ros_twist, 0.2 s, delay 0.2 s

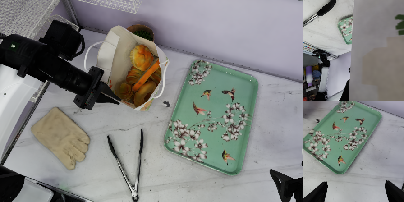R 301 -339 215, 59 35 -73, 51 -86 -1, 92. L 322 161 295, 9 -72 -68, 93 -18 31, 1. Camera 144 6 789, 38 12 -92, 30 -95 0

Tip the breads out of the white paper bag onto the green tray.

right_twist: {linear: {x: 0.000, y: 0.000, z: 0.000}, angular: {x: -0.01, y: 0.00, z: -0.01}}
right_gripper: {position: 0.092}
left_twist: {linear: {x: 0.001, y: -0.002, z: 0.003}, angular: {x: 0.00, y: 0.02, z: 0.00}}
left_gripper: {position: 0.000}
